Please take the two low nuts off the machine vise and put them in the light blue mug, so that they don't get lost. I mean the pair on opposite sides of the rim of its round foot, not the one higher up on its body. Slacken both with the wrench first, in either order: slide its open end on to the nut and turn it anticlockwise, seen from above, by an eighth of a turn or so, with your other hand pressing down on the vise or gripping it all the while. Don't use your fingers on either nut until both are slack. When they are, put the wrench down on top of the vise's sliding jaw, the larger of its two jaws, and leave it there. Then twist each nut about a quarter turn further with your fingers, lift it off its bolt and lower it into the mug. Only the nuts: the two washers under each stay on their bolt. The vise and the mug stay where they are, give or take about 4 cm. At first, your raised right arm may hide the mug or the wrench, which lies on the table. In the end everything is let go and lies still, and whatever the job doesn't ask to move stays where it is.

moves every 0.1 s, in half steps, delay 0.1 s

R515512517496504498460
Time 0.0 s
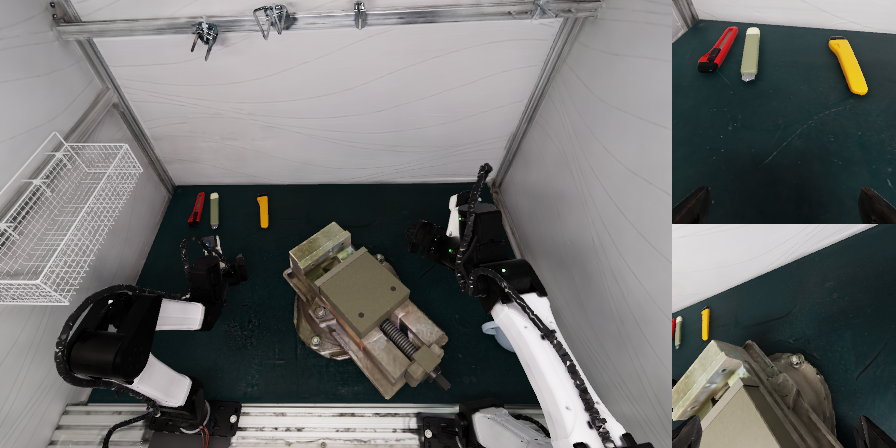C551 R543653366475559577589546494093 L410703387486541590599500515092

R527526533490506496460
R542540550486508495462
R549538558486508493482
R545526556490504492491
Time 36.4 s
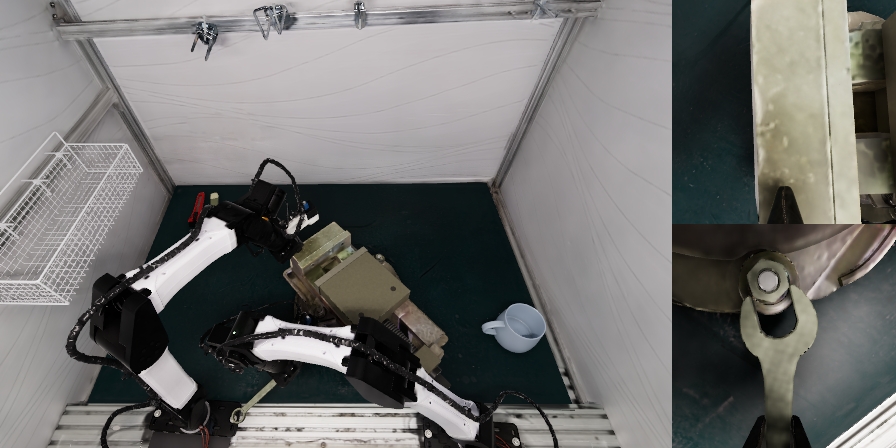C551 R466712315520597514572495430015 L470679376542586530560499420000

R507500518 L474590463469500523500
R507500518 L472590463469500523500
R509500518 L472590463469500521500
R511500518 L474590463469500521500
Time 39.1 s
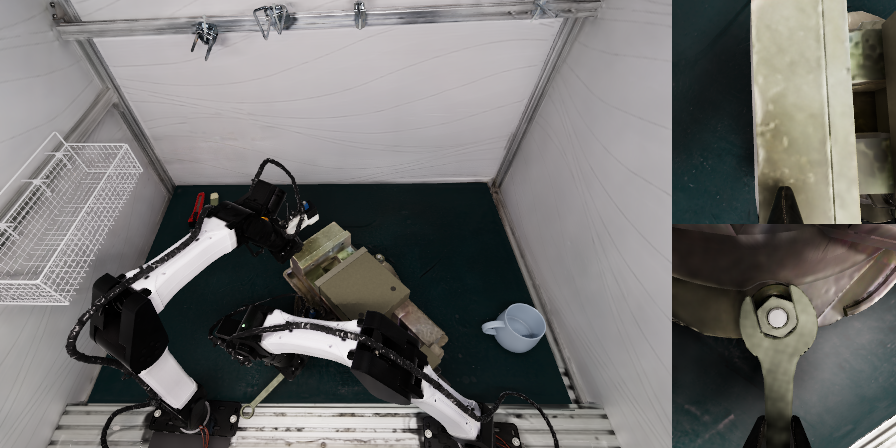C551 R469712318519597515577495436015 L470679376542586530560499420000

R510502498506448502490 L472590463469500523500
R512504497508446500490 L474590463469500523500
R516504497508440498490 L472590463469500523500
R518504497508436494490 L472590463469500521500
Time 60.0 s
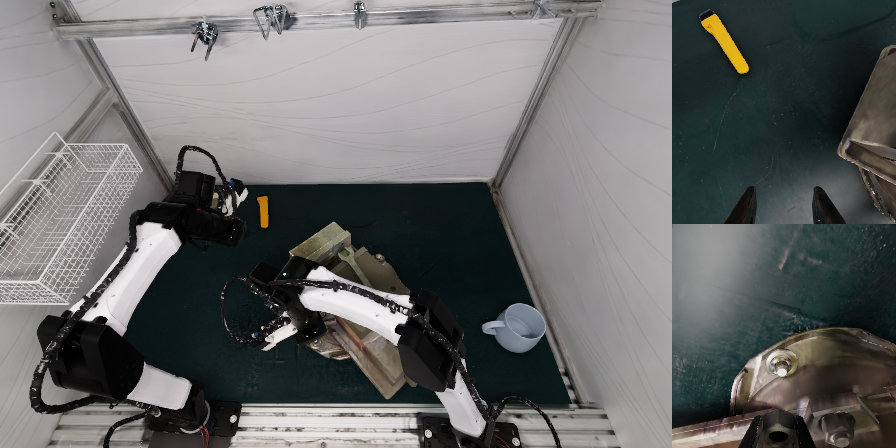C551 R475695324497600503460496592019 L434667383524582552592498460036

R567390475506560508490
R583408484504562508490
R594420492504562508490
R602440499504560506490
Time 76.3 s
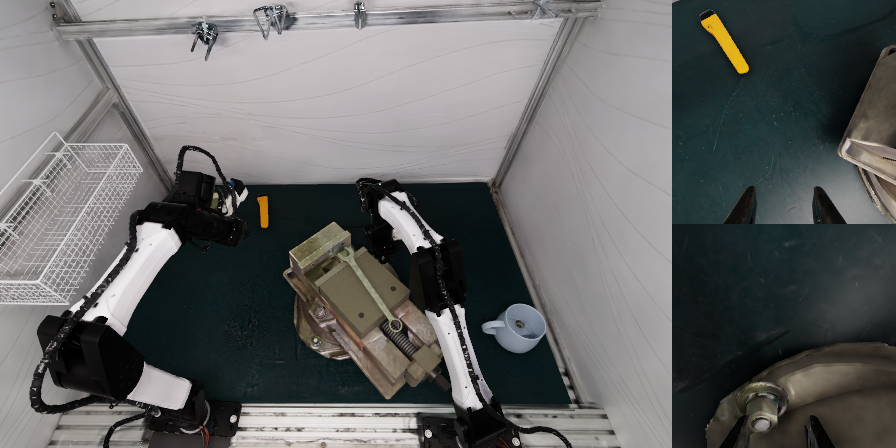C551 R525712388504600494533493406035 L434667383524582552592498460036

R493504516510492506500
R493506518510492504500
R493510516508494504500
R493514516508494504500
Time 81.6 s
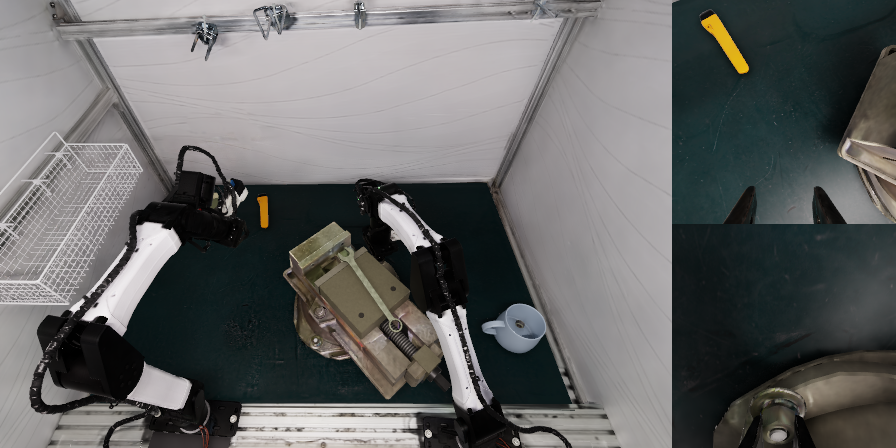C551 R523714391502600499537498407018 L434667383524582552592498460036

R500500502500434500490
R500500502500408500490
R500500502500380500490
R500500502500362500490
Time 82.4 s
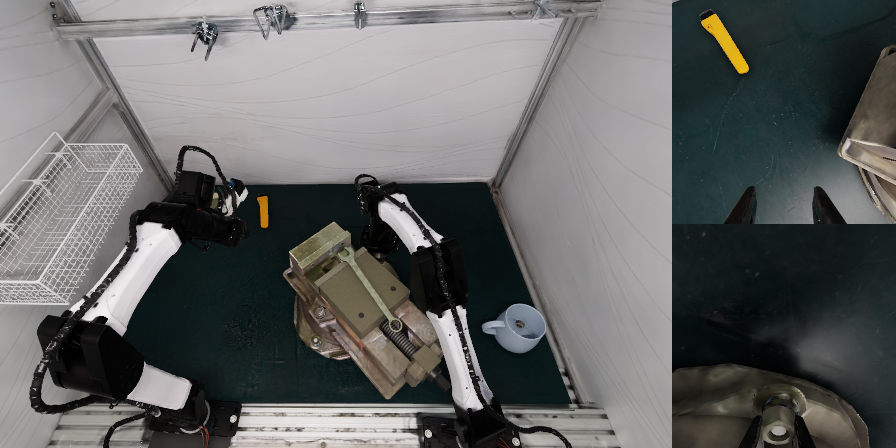C551 R522714391502600500598498480018 L434667383524582552592498460036

R496508506502394502490
R496506506502416502490
R496504506502446502490
R496500506502468502490
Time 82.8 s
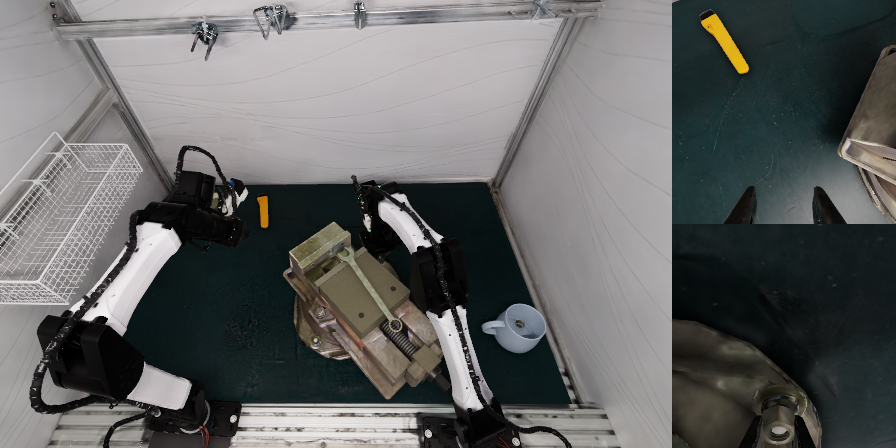C551 R522714390502600500595498530018 L434667383524582552592498460036

R494500504502484502490
R494500504502492502490
R494500504
R496500506
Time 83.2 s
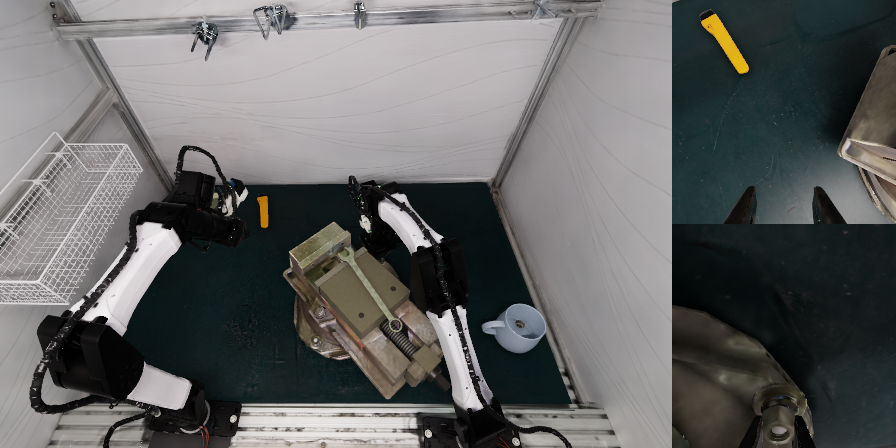C551 R522714390502600500592498539018 L434667383524582552592498460036

R496500506
R496500506
R496500504
R496500504
R496500504
R496500504
R496500504
R496500504
R496500504
R496500504
R498500504
hold
R498494500
R498488500
R500472500
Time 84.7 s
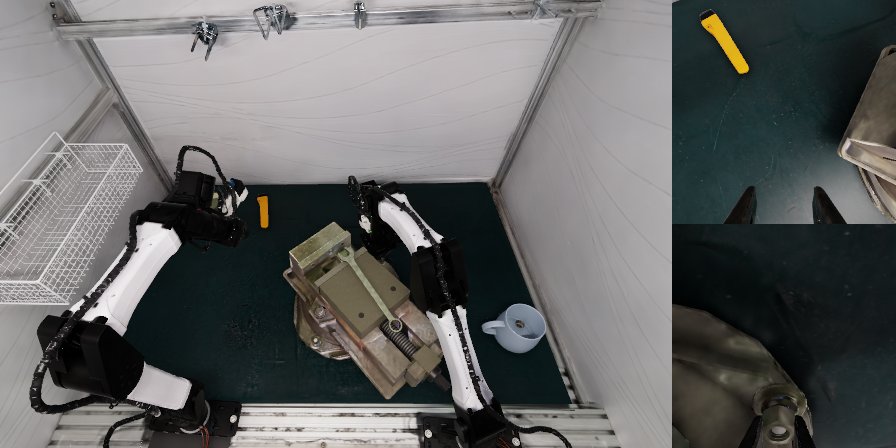C551 R522713390502600500592498540018 L434667383524582552592498460036

R500460500
R500446498
R505444486496500498490
R537452470490502496490
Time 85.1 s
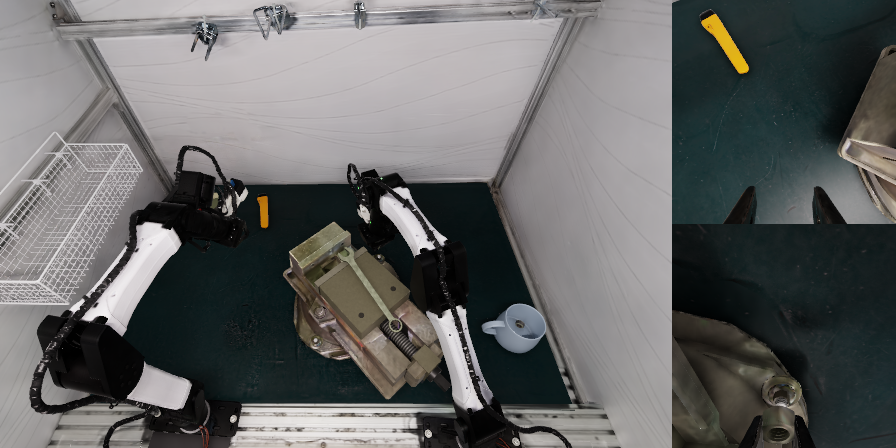C551 R519703395497600509592499540018 L434667383524582552592498460036

R564472455484506493490
R586476444482508491490
R598460446488510493490
R590454448494508494490
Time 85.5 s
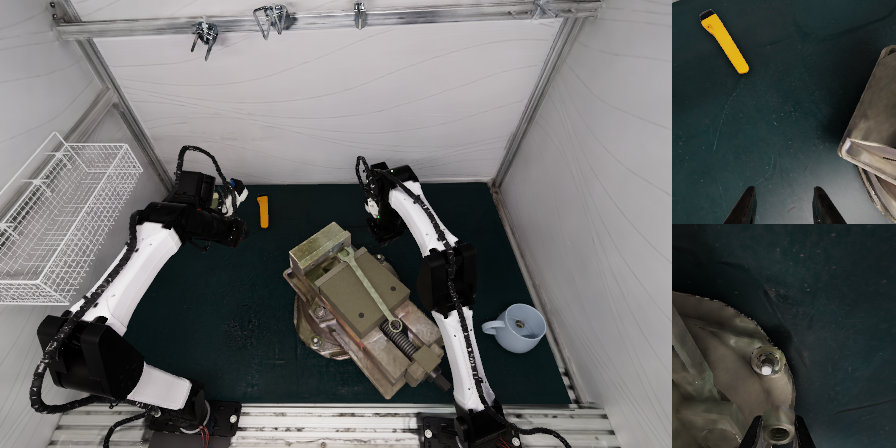C551 R526697391498600506593500537018 L434667383524582552592498460036

R584462446496506494490
R580476444498506494490
R582484444498508494490
R562492459498506494490
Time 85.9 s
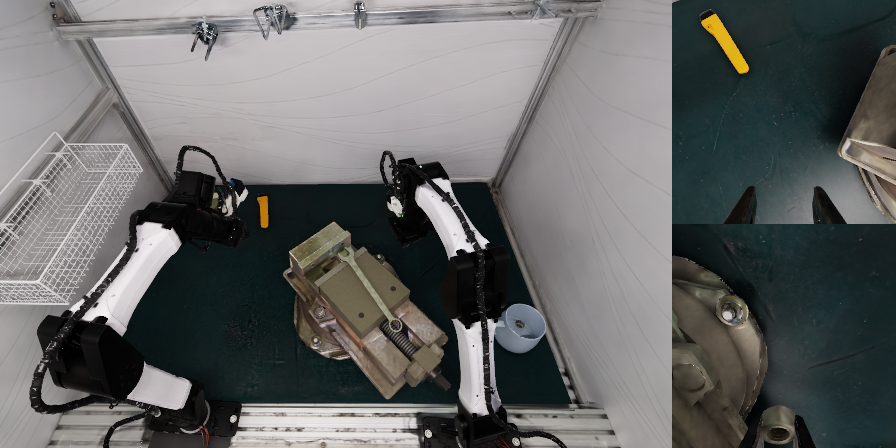C551 R539690384498600507595500532018 L434667383524582552592498460036

R562492461500506494490
R566496455500506494490
R577496441498508494490
R564494455500508494490
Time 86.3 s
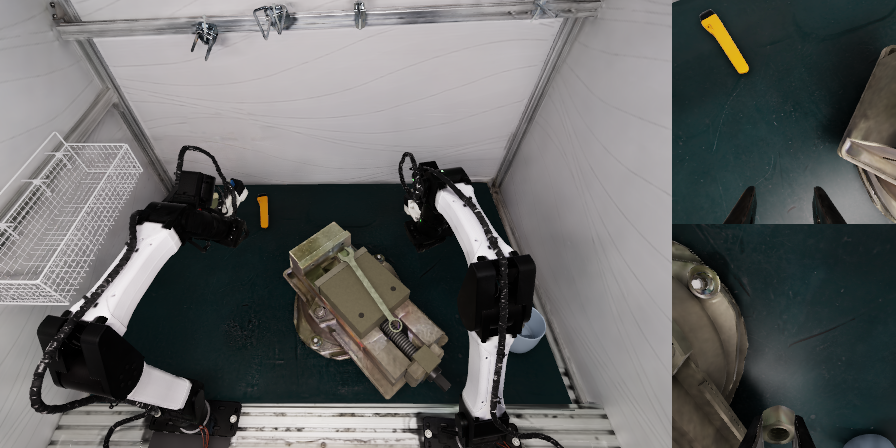C551 R549687378498600508596499527018 L434667383524582552592498460036

R562494455502508494490
R564502449502508492490
R573506435500510492490
R562504449500508492490
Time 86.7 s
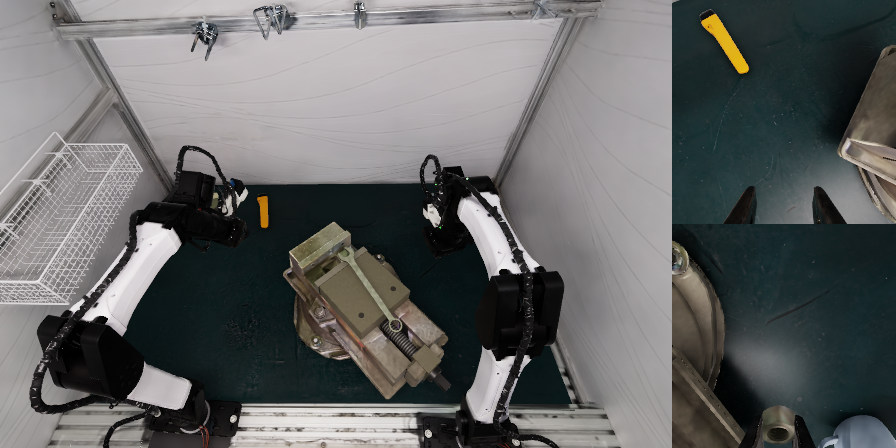C551 R558685372499599512598498522018 L434667383524582552592498460036

R562502451502508492490
R564508447502508492490
R573512435502510492490
R562510447500508492490
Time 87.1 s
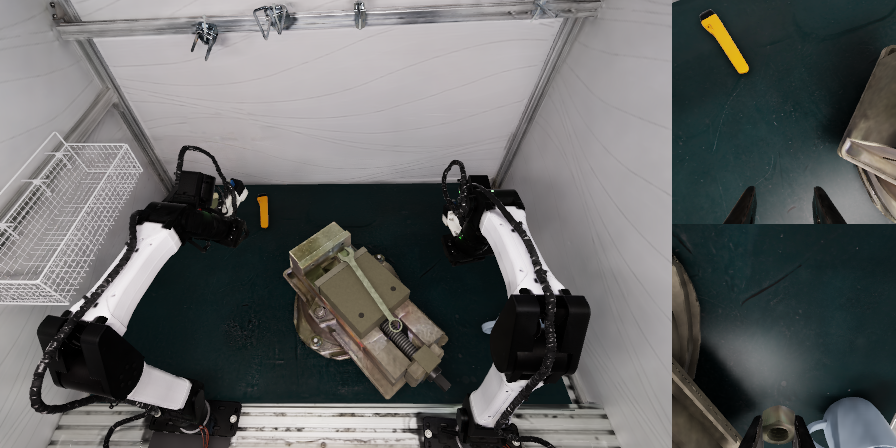C551 R567684365501599516599497516018 L434667383524582552592498460036

R558508449502506492490
R560512447502506492490
R567518433500510492490
R556514445498508494490
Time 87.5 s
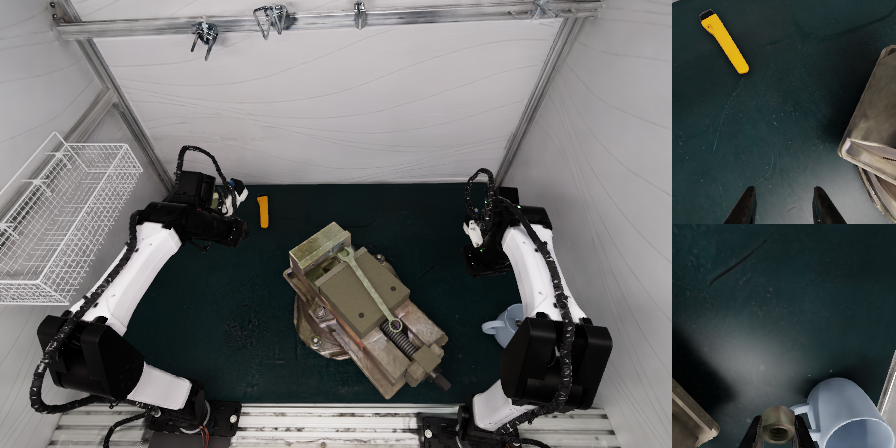C551 R577683357504598521599494510018 L434667383524582552592498460036

R554514448500506494490
R556518443500506494490
R565524431498508494490
R548518446498506494490
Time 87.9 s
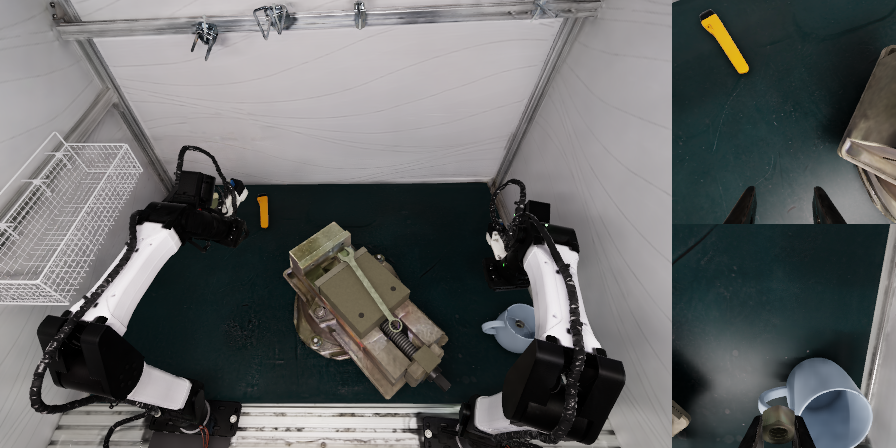C551 R587683349508597524600491502018 L434667383524582552592498460036

R544520450498504496490
R544526450498504496490
R548528444498506496490
R534524456
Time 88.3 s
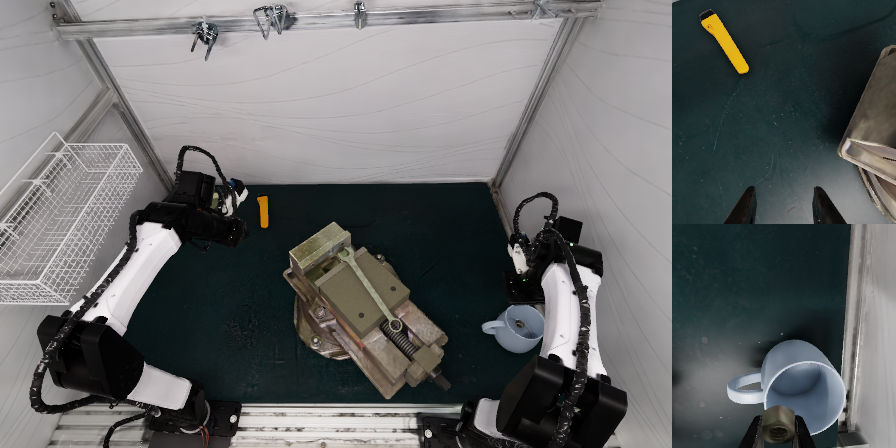C551 R596684342512596526599488496019 L434667383524582552592498460036

R525524467498500498490
R521528473496500500490
R521532471496502500490
R517530475
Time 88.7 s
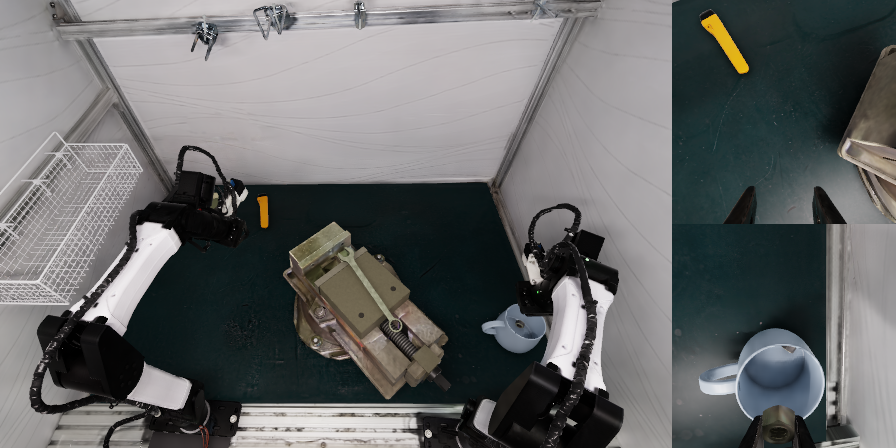C551 R602685338515595527599486493019 L434667383524582552592498460036

R509526480
R503526488
R498530494
R494534496494500504490
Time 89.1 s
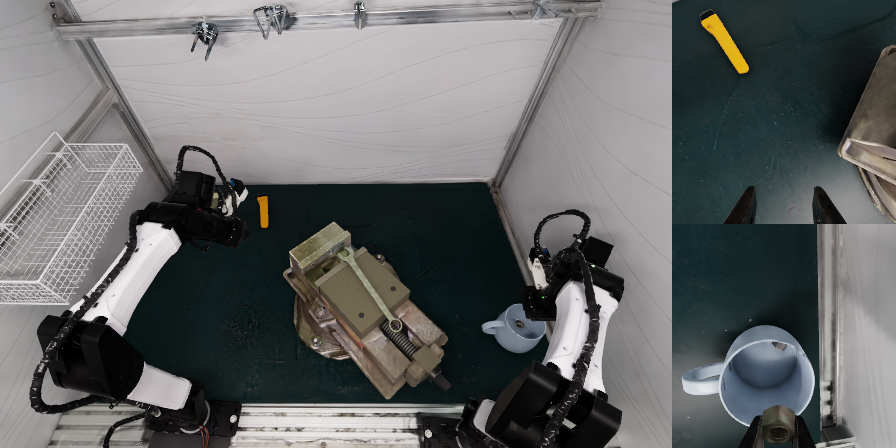C551 R604686336517595528599485493019 L434667383524582552592498460036

R494536496494502504490
R494536496494502504490
R496532492492502504490
R494528492492502504490
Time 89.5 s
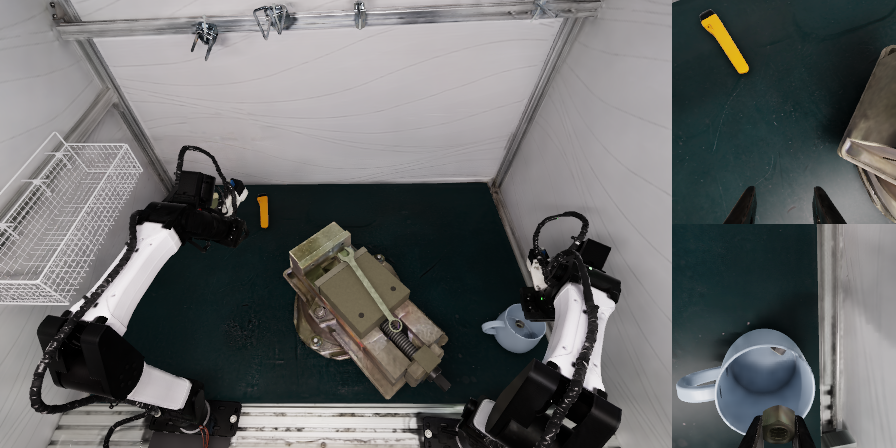C551 R605688337517594529599484493019 L434667383524582552592498460036

R494526490492502506490
R492526490492502506490
R491526488490502506490
R491526488490502506490
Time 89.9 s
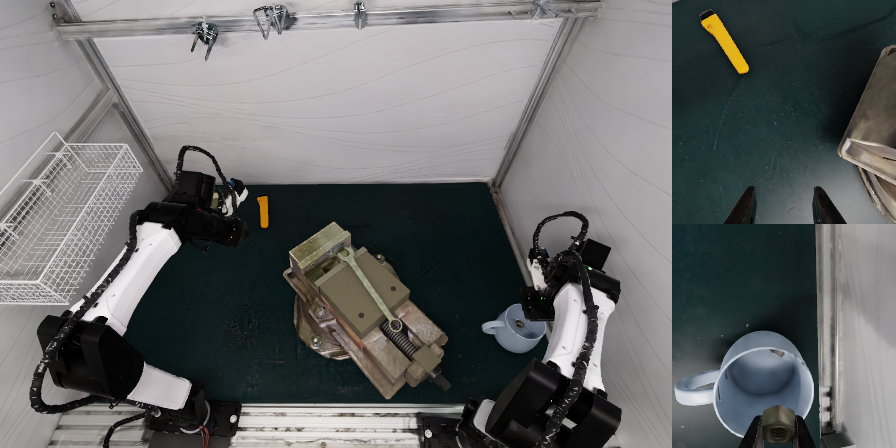C551 R605688337517594529598484493019 L434667383524582552592498460036

R494524490492502506490
R494516492494502504490
R496508494
hold
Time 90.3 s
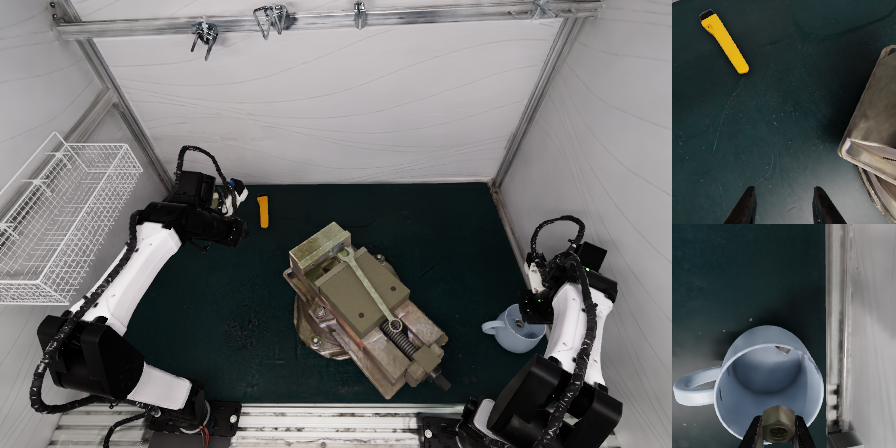C551 R604691336515595526599486493019 L434667383524582552592498460036

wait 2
R500506498496500500490
R500514496492500500490
R500526496488500501490
R502536496484500499490
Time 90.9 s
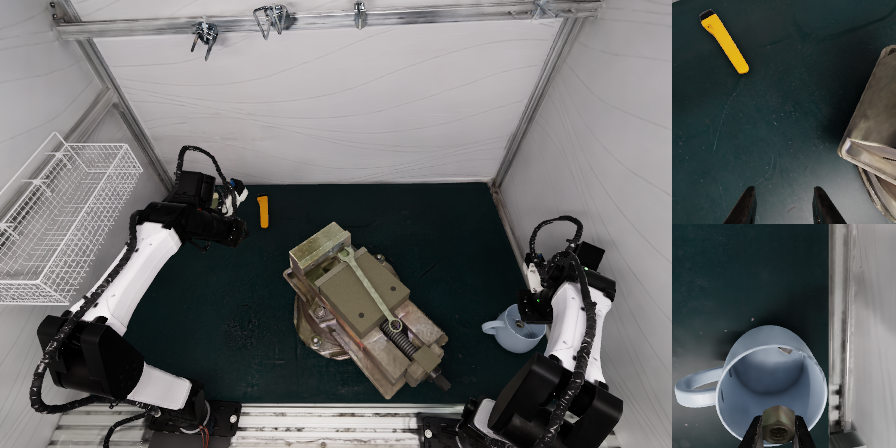C551 R604692336514596525599487493019 L434667383524582552592498460036

R506548496482500499490
R510554500482502497490
R516554503486502495490
R518548507490502494490
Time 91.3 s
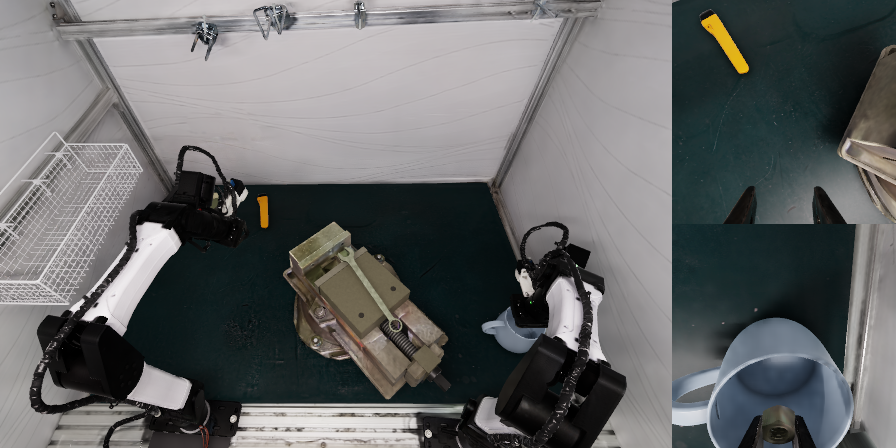C551 R603701335512598515599489495019 L434667383524582552592498460036

R518534507496502494490
R518528509498502494490
R516524507500500494490
R514522507
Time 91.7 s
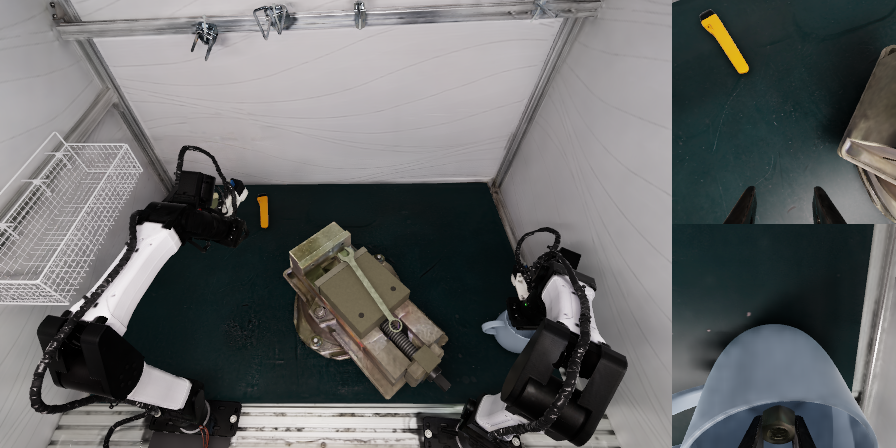C551 R604707336512599511599489495019 L434667383524582552592498460036

R512520505
R512512505
R510512504
R510514504
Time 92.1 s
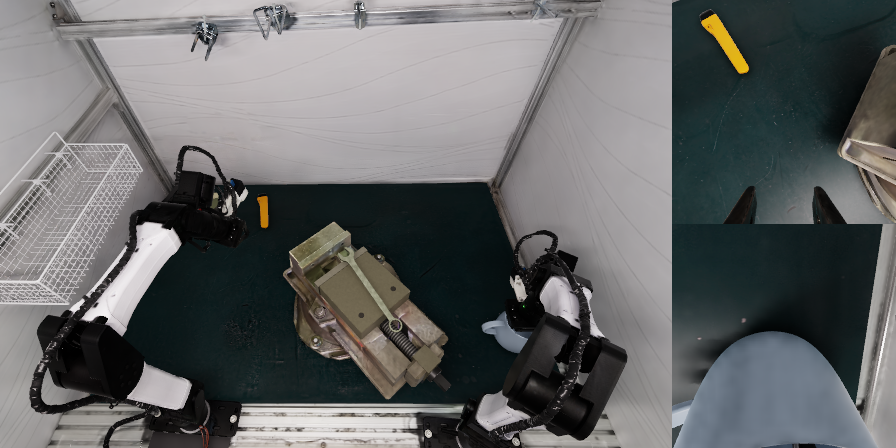C551 R604710336512599511599488495019 L434667383524582552592498460036

R510518502
R510516502
R510510502
R510504502
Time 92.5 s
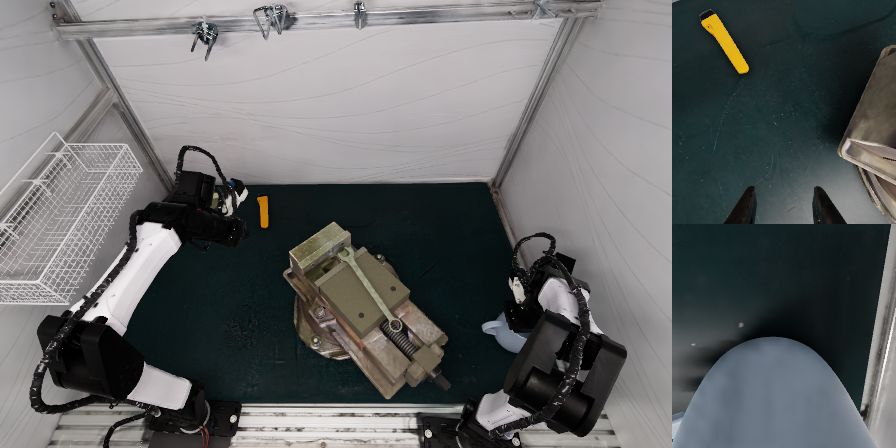C551 R605712337513599511599488495019 L434667383524582552592498460036

R508502500
R508502500
R506502498
R504502498
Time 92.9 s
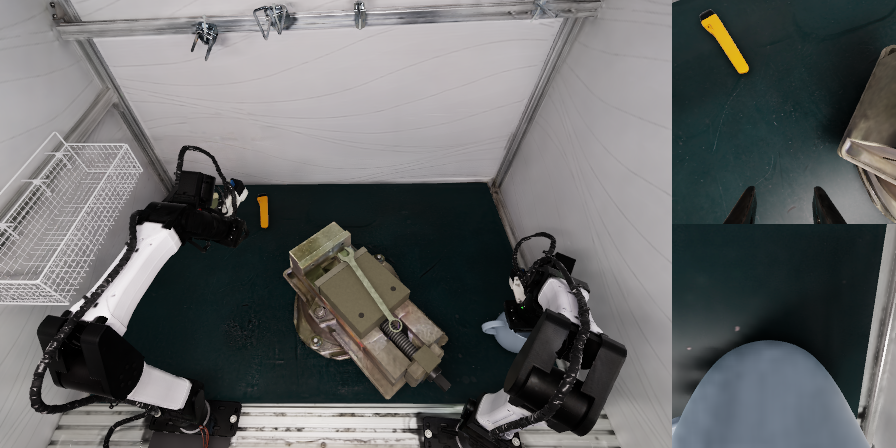C551 R605713337513598512599487495019 L434667383524582552592498460036

hold
hold
hold
R500500500498500500514
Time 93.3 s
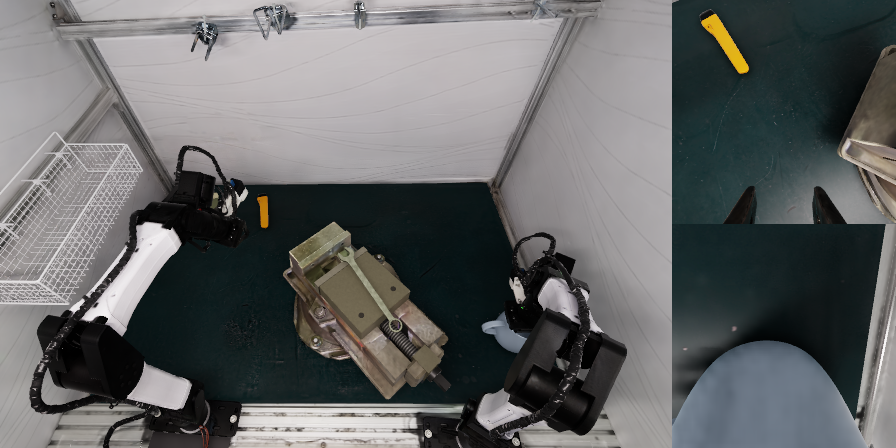C551 R605713337514598511599487495019 L434667383524582552592498460036

R500500500498500500506
hold
hold
hold
